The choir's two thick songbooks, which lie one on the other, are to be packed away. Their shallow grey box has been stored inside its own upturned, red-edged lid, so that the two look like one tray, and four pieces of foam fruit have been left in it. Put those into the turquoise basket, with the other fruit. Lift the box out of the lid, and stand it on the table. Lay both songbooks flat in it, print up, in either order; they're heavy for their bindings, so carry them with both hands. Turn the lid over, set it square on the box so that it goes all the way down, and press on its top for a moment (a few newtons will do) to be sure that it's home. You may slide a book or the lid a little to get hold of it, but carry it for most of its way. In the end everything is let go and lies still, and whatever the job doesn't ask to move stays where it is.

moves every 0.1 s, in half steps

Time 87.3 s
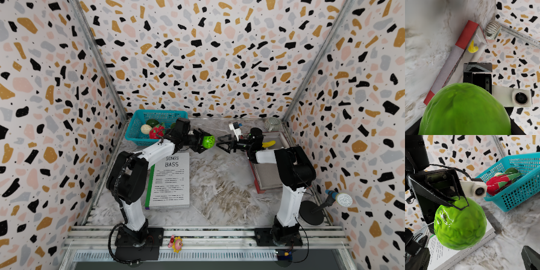C550 R520673383401504516516555582098 L509671382584545532523419554068

R560492478 L447466493514514512500
R558496478 L456478494512514514500
R552500489490510497495 L457472504522518517500
R541506498476520495495 L460470509531524522500
R542510504467528493494 L462474515537530527500
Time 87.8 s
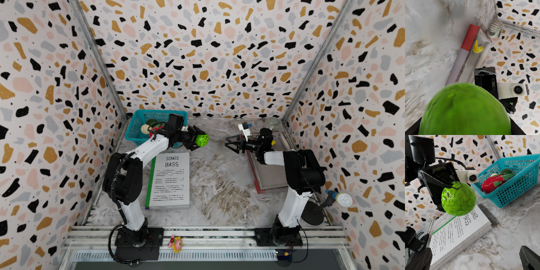C550 R531671382402505521520556580093 L501668383582550529536417542068

R548516517461536491494 L459488521538532531500
R552524521455542490494 L459508523534532535500
R552532521451544489494 L457520522531532537500
R552536519449544491494 L457520522531532537500
R554536522449544491494 L454516526533530537500
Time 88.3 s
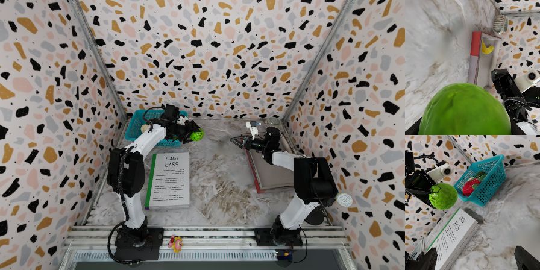C550 R541671386411517542541569560082 L494667389577558526556419514068

R556538520449544491494 L453514530533530539500
R556536520449546491494 L453516532535530539500
R558530520453546491494 L451518532535530539500
R557522524455546492494 L450520529533528541500
R559514526457546492494 L449518531533528541500
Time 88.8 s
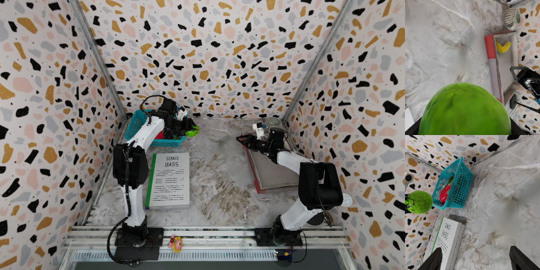C550 R551677390425535556556578526071 L487669396570567527571431485068

R559510526459546490494 L449516533535528541500
R559512524459546490494 L447516533535530541500
R560514520459546490494 L447516533533528541500
R560516520459546488495 L447516535533528541500
R562518519459546486500 L447516535533528541500
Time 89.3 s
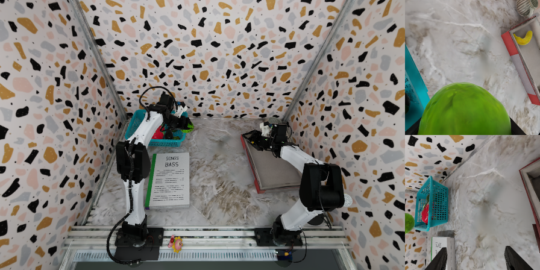C550 R561678394444553564564577493062 L479670404560574531578454459068

R564520519464546481500 L447514535533528541500
R566528517465548477500 L446514537535528541500
R567538515463548475500 L446512537535528539500
R567544515463548475500 L446512539535528539500
R565544515463548473500 L446510541535528539500
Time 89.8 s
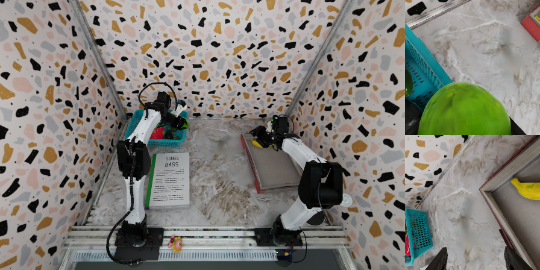C550 R573679399470570565567564463061 L472672411551578537575481437068

R565542513463548473500 L448510543537528541500
R563540513464546471500 L452510544537528539500
R561540510464546471500 L453508546539528540500
R560542506464546471500 L457508549541528540500
R560542502464546469500 L459512549541528540500
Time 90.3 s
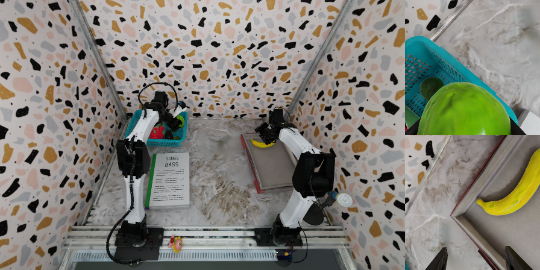C550 R584683404498583556562545436061 L465674417542579545563510423068

R563540501464548469500 L459526547537526537500
R563540499464548469500 L459540545531524537500
R557536494468544471500 L464560543516516528500
R550534489469538474500 L472570543503508519500
R539530483473530476500 L479576535492502513500
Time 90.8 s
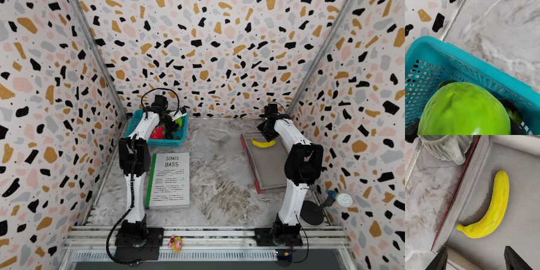C550 R594687407522589540550526417061 L461684423537580548549527417068

R532526484477526479500 L482562530493500509500
R521524481480518483500 L483528520495498507500
R520522485482518485500 L484516512499498506500
R520522487482516485500 L486512510
R519522491484516484500 L489520507
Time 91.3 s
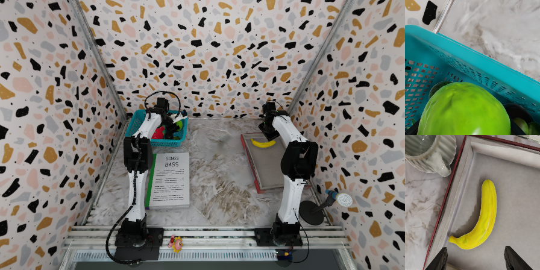C550 R598688408530590532542517411061 L460691426536581545547526416068

R520522489482516485500 L489526509
R518522486482514485500 L489532507
R516520488484514486500 L489536507497496504500
R516520484484514486500 L489538507497496504500
R516520484484514486500 L491538507497496504500
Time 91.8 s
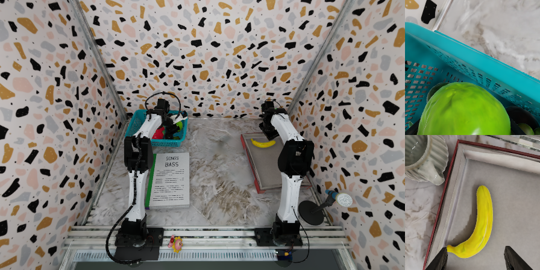C550 R600689408536590526537512408061 L460694427536581546547527416068

R514520486486510488500 L489532505497496504500
R510520483487508488500 L489526505497496504519
R508518483487506490500 L490520503497496504519
R506516485489504490500 L490518503499496504512
R506516487489504490500 L490518503497496504500
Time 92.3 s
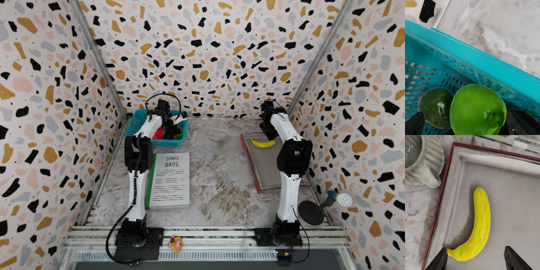C550 R601689408538590524535510407061 L460695427536581546547527416086

R506518487489504490500 L490518501497496504500
R504516488491502493500 L492514501
R501510492495502495500 L492510501
R501502496 L494510499
L496508499
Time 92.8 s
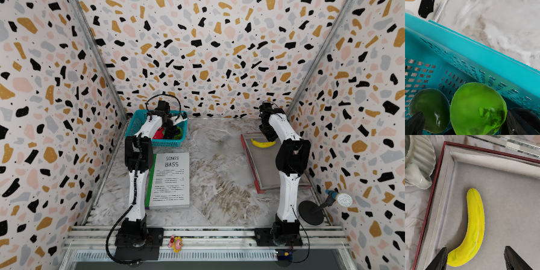C550 R602691407541589519534505406061 L459697427534582546547527416087

L498506500
hold
hold
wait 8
R504530503496500501500 L499480496502498498500
R512558504492500501500 L495462493506498499500
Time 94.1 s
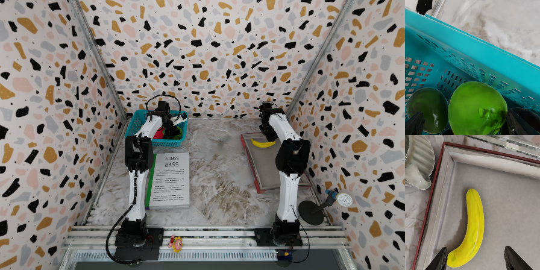C550 R602692407541589519534504406061 L459698427534582545548526416087

R515584506490498503500 L493446491508500497500
R512576504490498503500 L493440491508500497500
R516566502494498501500 L493410493514500498500
R516550504 L495394489519502497500
R516544504 L498390486517502496500
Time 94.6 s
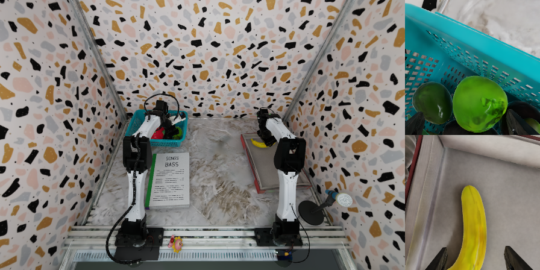C550 R603705407542590514534499406061 L457694426533582547549528417087

R511532506 L500410486514502498500
R511528508 L502424486512504498500
R512530504 L502434484508504497500
R510534499 L502436484508504497500
R510534497 L500434484508504497500
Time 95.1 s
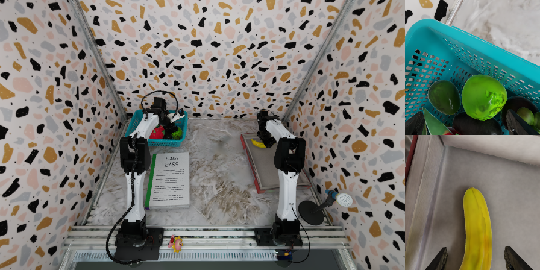C550 R604708408542589516534501406061 L456688426533580550550530419087

R510532497 L502430484510504497500
R510528497 L502428484510504497500
R510528497 L504428484510504497500
R510526497 L504432484510504497500
R509524495495500503495 L504440484508504497500
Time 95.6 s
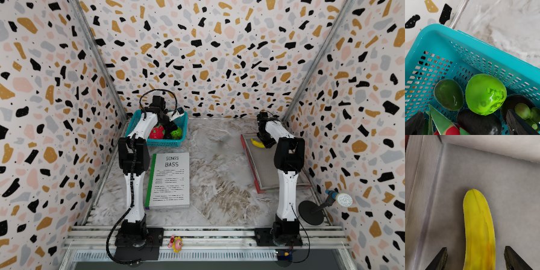C550 R604711409542589516534501406060 L456684425533579552550532419087

R507520495495500503495 L504444486508504497500
R507516495495498503494 L504448486508504497500
R507512495497498504494 L504450486508504497500
R507510495497498504494 L506450487508504497500
R505510495498500502494 L506450489508504497500
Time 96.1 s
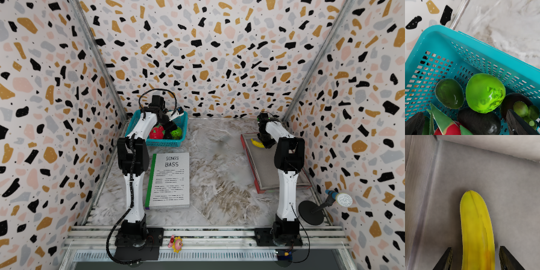C550 R605712408541590515534500406049 L456682425534578552550532420087

R501506496500500502494 L505454491508504499500
R498504500500498502494 L505472493
R498502500500498502494 L503494496
R498496502500500500494 L502510498
R500496502500500500494 L500514498
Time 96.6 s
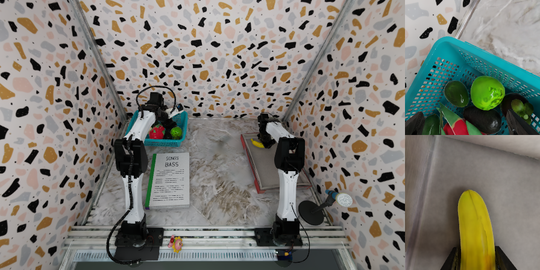C550 R605714408540590515535500406038 L456676424535576555549535420087

R500496500500500500494 L502514500
R500496500500500500494 L502512502
R500496500500500500494 L502512502
R500496500500500500494 L502512502
R500496500500500500494 L500510502
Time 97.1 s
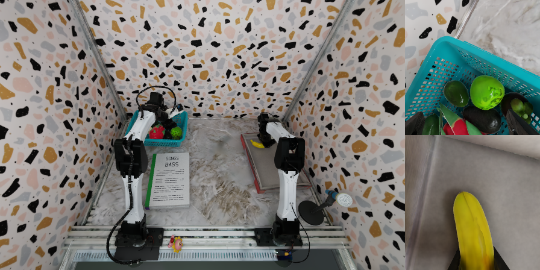C550 R605714408540590515535500406028 L456676424535576555549535420087

R500496500500500500494 L500510502
R500496500500500500494 L500510502
R500496500500500500494 L500510502
R500496502502500500494 L500510502
R500496502502500500495 L500510502
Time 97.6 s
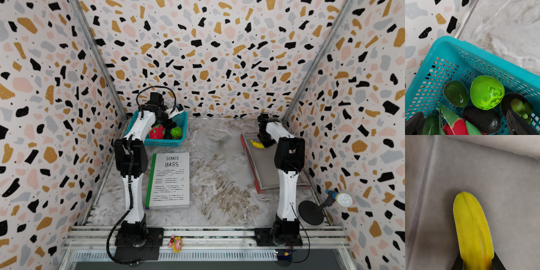C550 R605714408540590514535499406024 L456676424535576555549535420087

R500496502502500500495 L500508502
R500496502502500500507 L500504502
hold
hold
hold
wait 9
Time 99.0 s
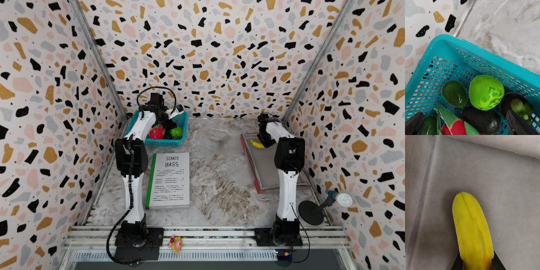C550 R605714408540590515535500406024 L456678424535577554549534420087

hold
R498468498503500505500 L514494484498498488495
R492440497509500509500 L529490466495494475495
R493430495509502511500 L534488460494494471494
R487416492510502514500 L541464453499494464494
R484416488510502517500 L552434457506492456494
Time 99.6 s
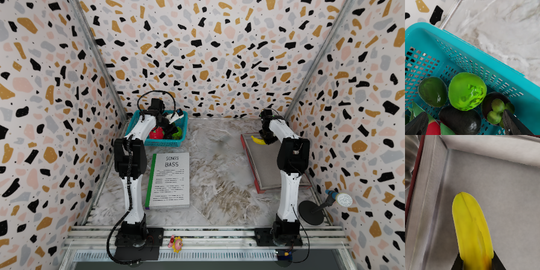C550 R604704408535591520535507407024 L459684417540577549555521420078

R483430490508502517500 L552430461510494459494
R465430487507502523500 L556432461508494457494
R448430485504502527500 L558440458507492452494
R450444485501502524500 L550452460503494460494
R434456479496502528500 L550448460503494460494
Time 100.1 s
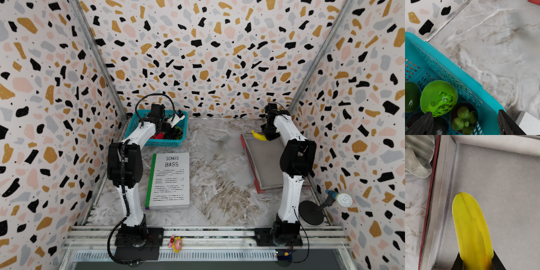C550 R599692406523594523533515407024 L467680408553569550564507423068

R419470473490502531500 L551442465506494458494
R411478470488502531500 L548444460506494458500
R401480468487502533500 L548444458504494458500
R400486464485502534500 L548442458506494456500
R406490463485502532500 L548444458506496458500
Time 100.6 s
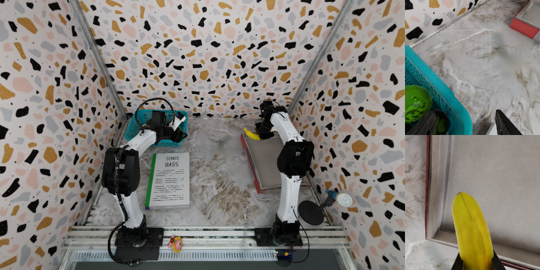C550 R584689402506598518530516406024 L474678401563559551568491428063

R404486465485504532500 L548446456504496456500
R402484464485504534500 L550442458506494456500
R406480467485504532500 L546444458506494458500
R404482467485502534500 L546442456506494458500
R402482464485502534500 L546440458506494456500
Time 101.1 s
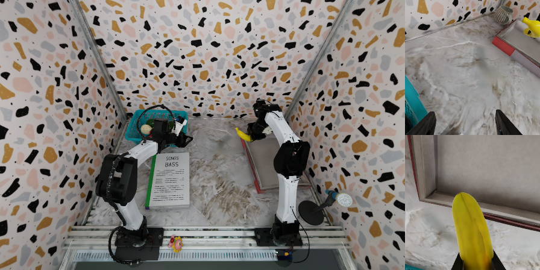C550 R568687397488599512527515405024 L482676392571547553569473433063

R404486465483502534500 L542444459506494456500
R402484464483504534500 L542444457506494456500
R400480464483504534500 L542442455506494456500
R404480465485504534500 L540440457508494459500
R402480464485502534500 L538438457508492457500
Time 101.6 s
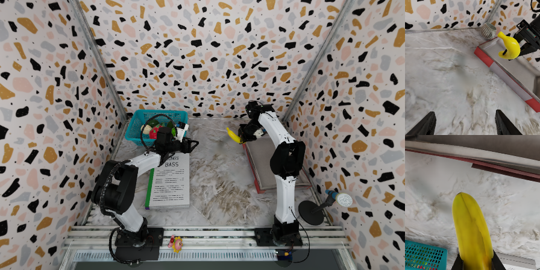C550 R551685392470595505524512404024 L490674383577533554564455437063

R400478462483502536500 L536438459508490457500
R404480465483502534500 L531442462508488459500
R402482464483502536500 L531440462508488457500
R400482464483502536500 L530438460508486457500
R404482465483502534500 L526438461508486457500
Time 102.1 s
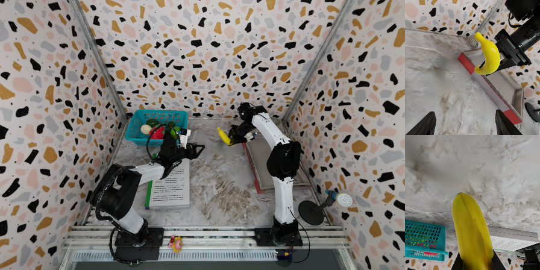C550 R535683387453588498522509403024 L498673374579520557556440443063

R400478464485502536500 L532440490511490467500
R398476464485502538500 L536444519513490476500
R404474467485502536500 L537454537512492484500
R430476480490502529500 L542464544512494487500
R455482488493502519500 L539466540512496489500
